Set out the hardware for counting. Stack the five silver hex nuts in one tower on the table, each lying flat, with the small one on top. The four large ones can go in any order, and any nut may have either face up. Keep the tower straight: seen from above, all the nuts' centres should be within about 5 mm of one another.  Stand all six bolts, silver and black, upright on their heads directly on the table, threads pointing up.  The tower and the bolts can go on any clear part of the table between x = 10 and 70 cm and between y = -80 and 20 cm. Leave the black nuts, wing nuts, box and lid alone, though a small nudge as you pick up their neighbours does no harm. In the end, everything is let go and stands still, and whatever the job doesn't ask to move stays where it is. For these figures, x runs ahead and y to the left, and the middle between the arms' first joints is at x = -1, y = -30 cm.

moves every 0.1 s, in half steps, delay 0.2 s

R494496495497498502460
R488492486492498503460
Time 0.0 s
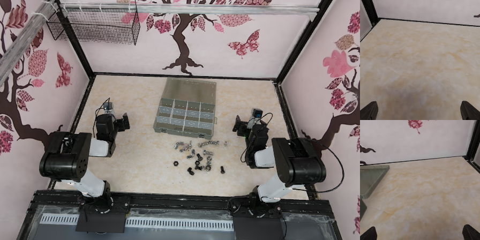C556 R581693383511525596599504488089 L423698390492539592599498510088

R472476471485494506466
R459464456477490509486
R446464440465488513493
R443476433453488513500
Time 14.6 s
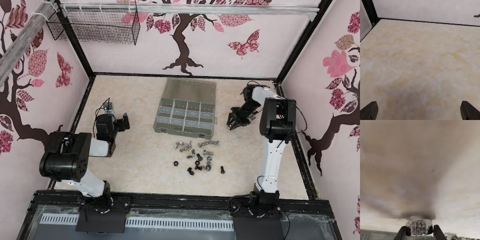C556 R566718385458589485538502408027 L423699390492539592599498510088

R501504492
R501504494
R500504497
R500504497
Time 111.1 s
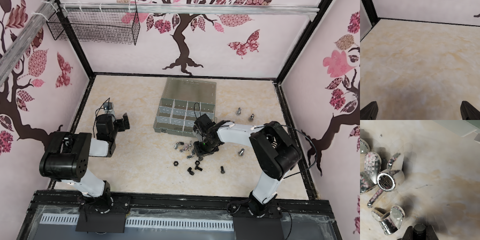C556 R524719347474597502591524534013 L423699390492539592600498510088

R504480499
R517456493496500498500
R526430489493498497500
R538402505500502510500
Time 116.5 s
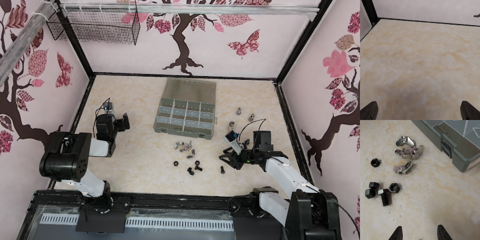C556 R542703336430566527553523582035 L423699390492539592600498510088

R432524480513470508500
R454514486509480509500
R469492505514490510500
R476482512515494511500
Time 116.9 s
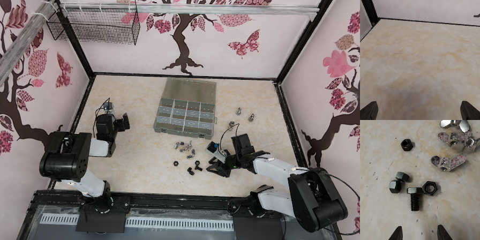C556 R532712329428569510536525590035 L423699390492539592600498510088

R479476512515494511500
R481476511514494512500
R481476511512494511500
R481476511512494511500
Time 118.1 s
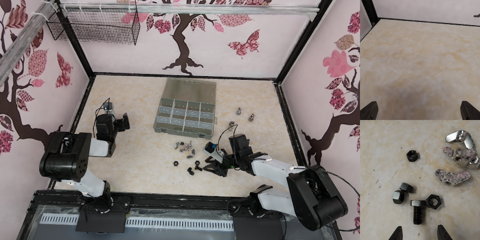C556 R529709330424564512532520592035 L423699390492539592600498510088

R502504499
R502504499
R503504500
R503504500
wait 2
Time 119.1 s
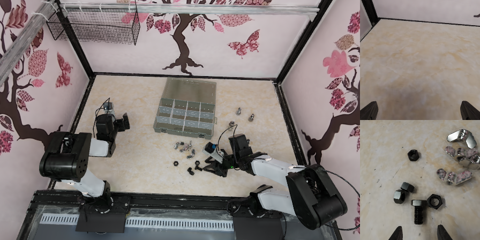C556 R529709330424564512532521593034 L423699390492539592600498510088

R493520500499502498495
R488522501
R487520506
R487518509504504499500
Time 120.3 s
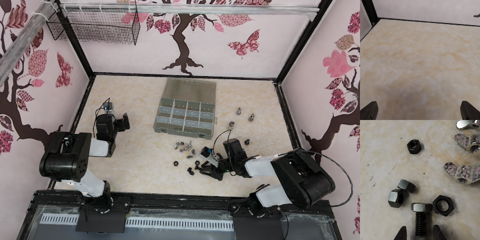C556 R525718328424565510531522592027 L423699390492539592600498510088

R497502510
R499502508
R499502506
R501502504
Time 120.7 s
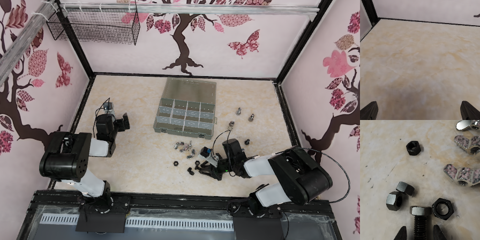C556 R525718329424564511531521593027 L423699390492539592600498510088

R501502504
R501502504
hold
hold
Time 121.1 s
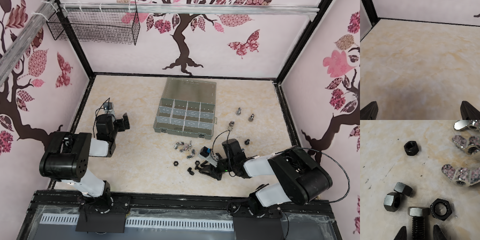C556 R525718329425565512533521592027 L423699390492539592600498510088

hold
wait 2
R499500498500500500495
R499500498500500500495
R500498500500500500490
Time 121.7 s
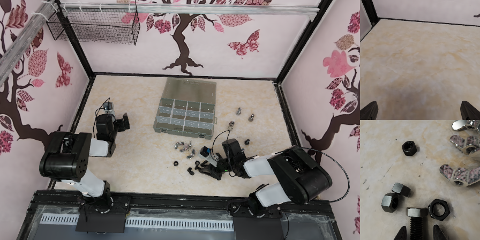C556 R525718330425565513533520592025 L423699390492539592600498510088

R500498500500500500490
R500498500500500500491
R501498502500500500493
R500498500500500500495
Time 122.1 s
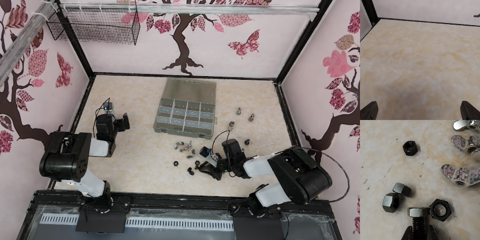C556 R525718329425565512533520592014 L423699390492539592600498510088

R500498500500500500495
R504490499499500498505
R509480499
R523466481487498495500
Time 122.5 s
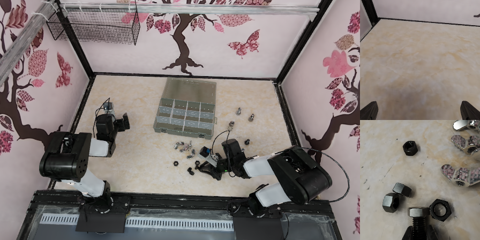C556 R525718329425565512533521592013 L423699390492539592600498510088

R536452465476496490500
R547436467463508489500
R552430463450520489500
R564438469431544485500
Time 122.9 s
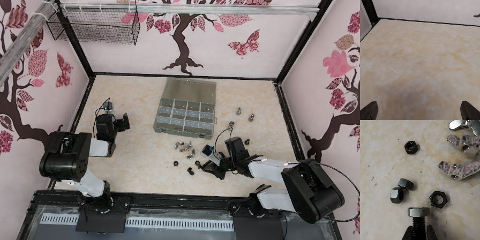C556 R529711329428568512537524590013 L423699390492539592600498510088

R572446477417564483500
R581456487406582481500
R586464493402592479500
R588478497399598478500
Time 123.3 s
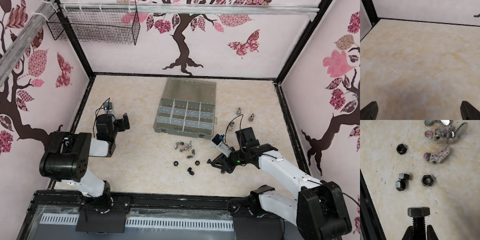C556 R540700330436576510562544565013 L423699390492539592600498510088

R589488498397602479500
R589496498399602481500
R590498500399602481500
R589500501400600483500
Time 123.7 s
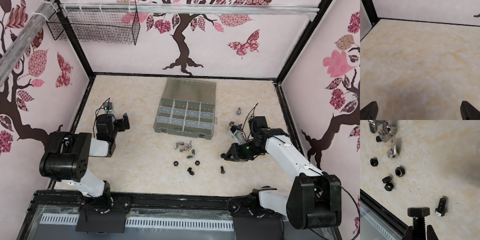C556 R554697335447585503585553501013 L423699390492539592600498510088

R590498503401598484500
R596510508408596487500
R602520513414592489500
R602540513429582493500
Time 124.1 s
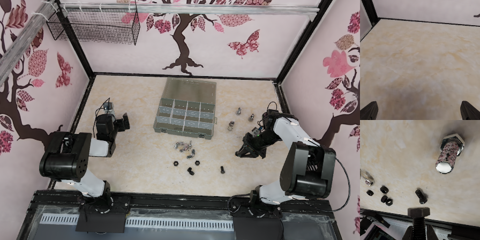C556 R570699339451586489571532437013 L423699390492539592600498510088

R599554516442570497500
R572556508458548500500
R551556506471532501500
R522542499483514500500
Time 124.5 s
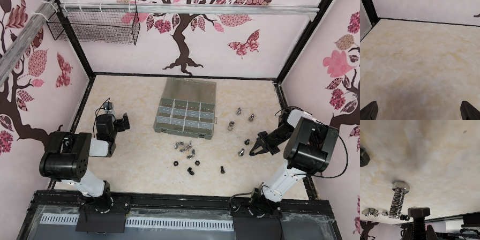C556 R587708343447583484539507408013 L423699390492539592600498510088

R508530497488506501500
R503516493491502501500
R498508487491502504500
R497504485491500504500
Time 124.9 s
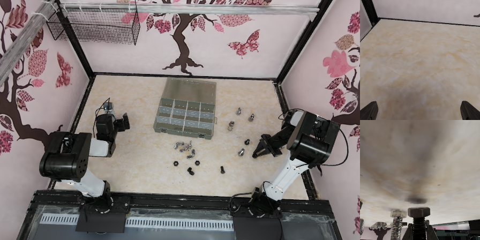C556 R590714344446583484533503406013 L423699390492539592600498510088

R496502483491500504500
R495502482489500505500
R495502482489500505500
R495502482489500505500
R494502485491500504500
R495502486492500503500
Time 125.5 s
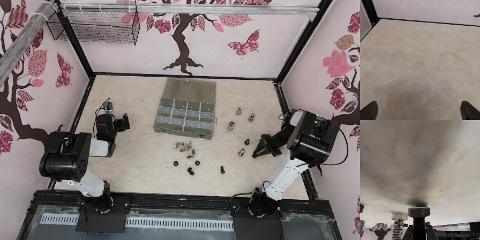C556 R590714344446582483533503406013 L423699390492539592600498510088

R499500491
R498500494
R499500496
hold
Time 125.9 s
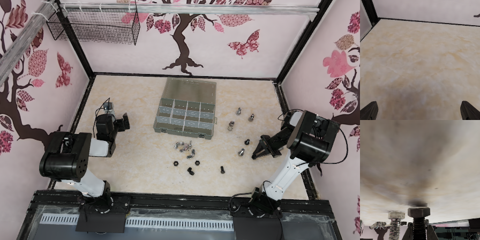C556 R589714343444581481533501406013 L423699390492539592600498510088

hold
R500498497500500500523
R502494499500500500523
R499472498498500501514
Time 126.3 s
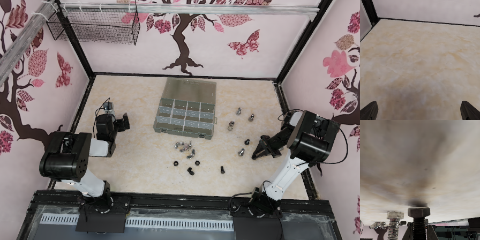C556 R589714343444581481533500406021 L423699390492539592600498510088

R497450495497500502500
R490422492499490498500
R485402493504482495500
R465412495515454487500
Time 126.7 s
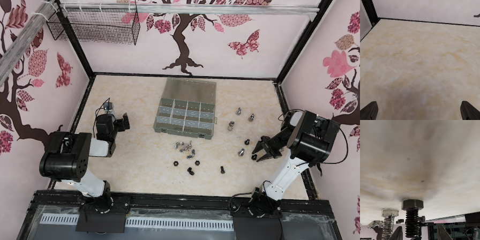C556 R588711341443579477533496406035 L423699390492539592600498510088

R441434495522430482500
R408470491528400480500
R393496490532382480500
R381518484533376484500
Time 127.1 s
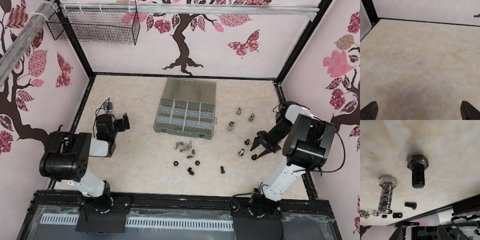C556 R579701340459585467561499421035 L423699390492539592600498510088

R378530490535378487500
R392538496533398494500
R404540499529418499500
R438532502518450502500
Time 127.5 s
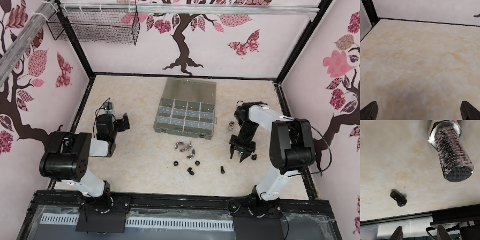C556 R558706333491590458597498477035 L423699390492539592600498510088

R465526503511472502500
R483516507507486503500
R491508509507492503500
R491504511508494504500
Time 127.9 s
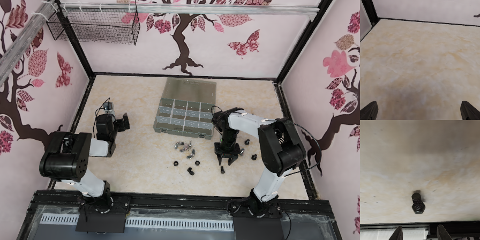C556 R551710331501592460600498497035 L423699390492539592600498510088

R491502511508494504500
R491502511506494505500
R491500511506494505500
R490500510506496505500
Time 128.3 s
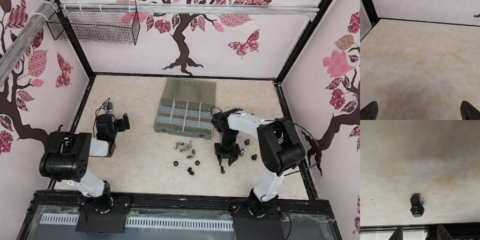C556 R551711331501592461600498497035 L423699390492539592600498510088

R493498507505498504500
R495498506
R496496505
R497496502
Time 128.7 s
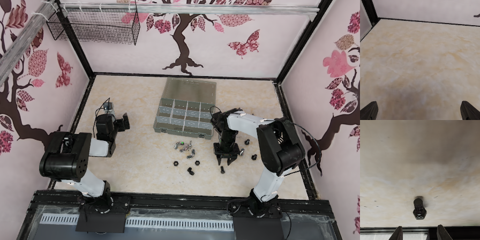C556 R550711332500593462600499499035 L423699390492539592600498510088

R498496501
R498496501
R498496501
R498496501
R498496501
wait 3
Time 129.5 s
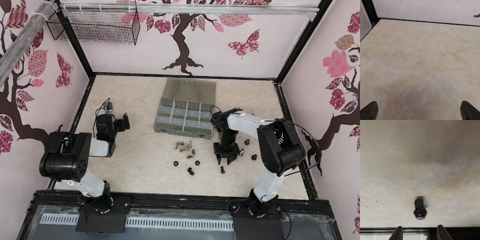C556 R550711332500593463600500499035 L423699390492539592600498510088

hold
R500500500502498499495
R500500497504494499495
R500502493509490499490
R501506487512486499493
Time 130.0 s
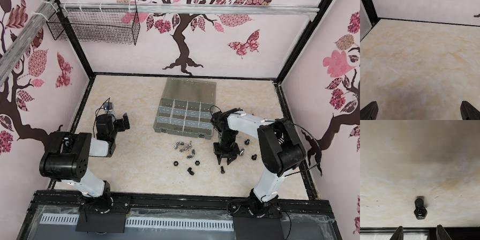C556 R549710332500593464600500500031 L423699390492539592600498510088

R505520487509488499500
R508530490506492498500
R507536495503496498500
R505538497
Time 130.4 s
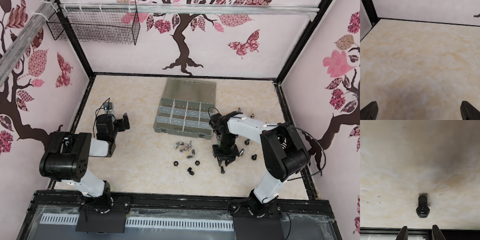C556 R549711330501595468600501505024 L423699390492539592600498510088

R504536499
R505534497
R507532495
R505532494
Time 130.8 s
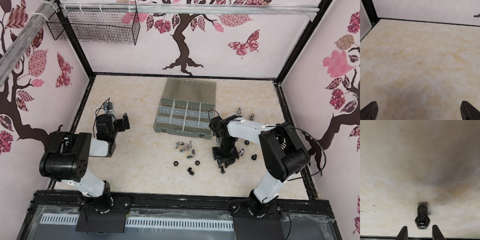C556 R549715330500596471600501506024 L423699390492539592600498510088

R507530493
R507526493
R507522493
R509520491
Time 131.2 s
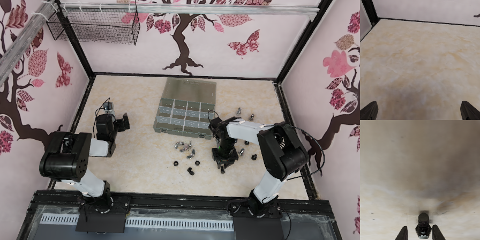C556 R549717330500596471600502506024 L423699390492539592600498510088

R509518491497498495500
R510518490497498495500
R509516491497498495500
R507512493497498495500
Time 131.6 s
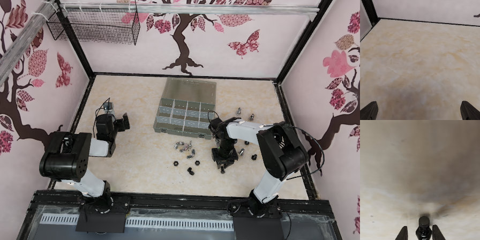C556 R549718330500596472600502506024 L423699390492539592600498510088

R505508497
R503504498
hold
hold
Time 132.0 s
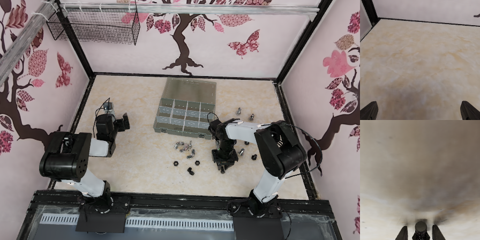C556 R550719330502595470600500507024 L423699390492539592600498510088

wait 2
R500500500498500501495
R500500500498500501495
R500500500498500501490
R500498500500502500490
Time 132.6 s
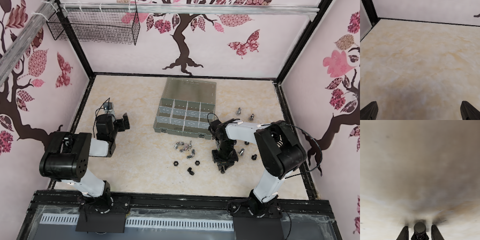C556 R550719329503595470600500507020 L423699390492539592600498510088

R500498500500502500492
R500498500500502500494
R498498501500502500495
R498498501500502500495
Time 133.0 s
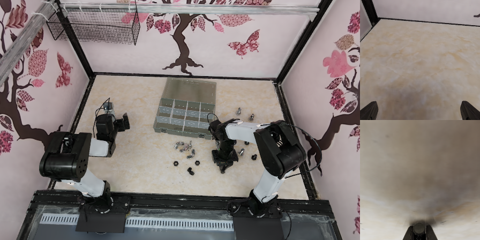C556 R550719329503595470600500508011 L423699390492539592600498510088

R498488501500502500505
R500478503
R511456505504502488500
R520436511508504477500
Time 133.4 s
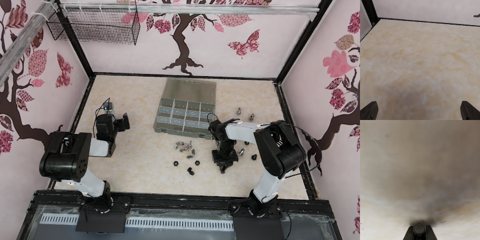C556 R550719329503595469600499508011 L423699390492539592600498510088

R522432531533504460500
R523436543555504446500
R517450549580506444500
R514458558601510446500
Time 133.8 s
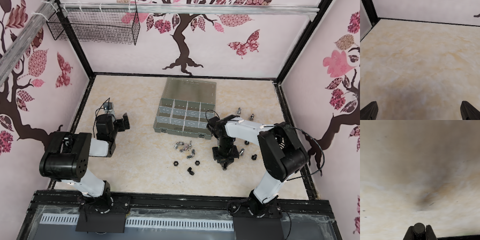C556 R551712332517596480599485507011 L423699390492539592600498510088

R510464559617514461500
R505468560629516475500
R500466559636518499500
R489460561645518518500
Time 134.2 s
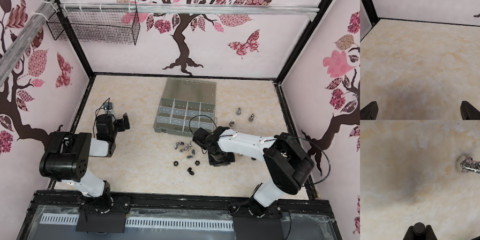C556 R552709335539589523592460497011 L423699390492539592600498510088

R486460556644518538500
R481460553642518552500
R486474546622516556500
R488488538604514554500
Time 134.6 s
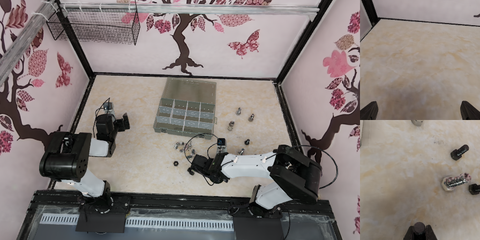C556 R554710337537562569593472475011 L423699390492539592600498510088

R491506529573512537500
R492516520549508524500
R492510516532504517500
R495508511521502509500
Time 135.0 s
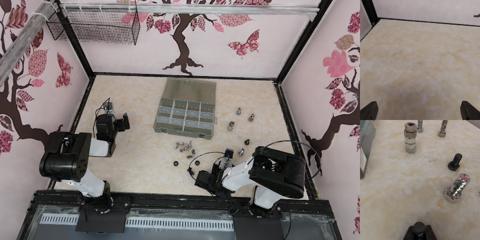C556 R556715339534541585594493466011 L423699390492539592600498510088

R496502505515500507500
R497504502508500504500
R497504500503500505500
R497504500
